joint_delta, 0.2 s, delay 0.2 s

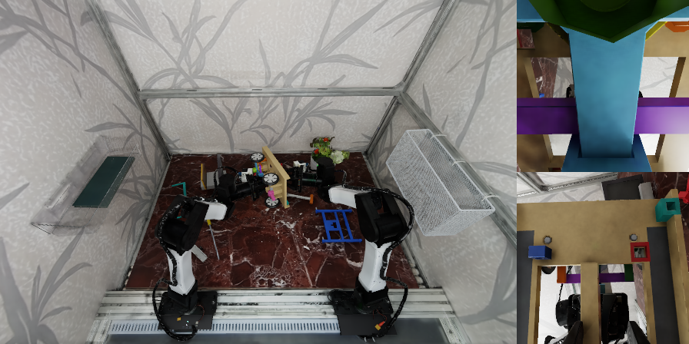R joints 14 115 67 32 -62 86, 436 -44 181, 23 97 -13, -20 -8 -98, 33. L joints -22 112 53 60 46 -102, 403 9 194, 36 -93 1, 17 8 98, 14. Camera -119 46 888, 64 1 -77, 0 -100 -1

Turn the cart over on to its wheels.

R527508524514512514501 L496501501499513500486
